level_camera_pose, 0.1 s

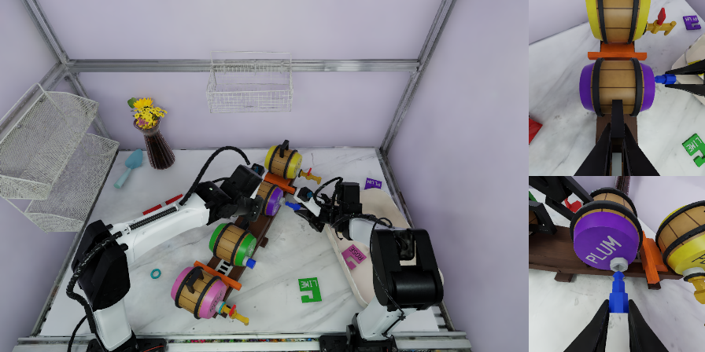R 114 784 511, -71 50 50, 46 -21 86, 21. L -36 720 487, 27 80 54, 89 0 -45, 14. Camera 884, 0 77 64, 100 0 0
R529696378429550550546479586021 L491680372527580554589500455014

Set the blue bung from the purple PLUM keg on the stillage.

R531696376429550549546480587000 L491680372527580554589500455000
